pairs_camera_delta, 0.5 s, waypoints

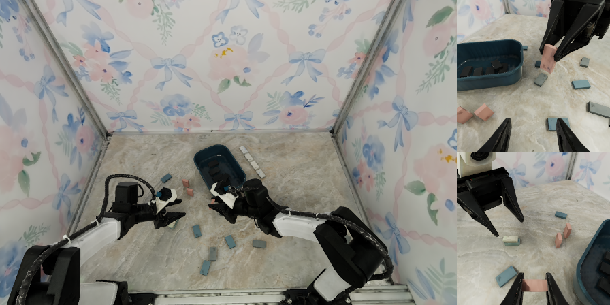R -53 175 846, -88 -1 48, 33 -73 59, 24. L -171 194 850, 85 1 53, 35 74 -57, 45. Camera 907, 0 -63 -78

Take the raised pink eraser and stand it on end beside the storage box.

R: position x=-13 y=-13 z=+18 rotation rx=-1.8 ry=+19.4 rz=+19.6 grip=-11 | L: position x=-69 y=+4 z=+6 rotation rx=-6.6 ry=-21.9 rz=-14.0 grip=+1
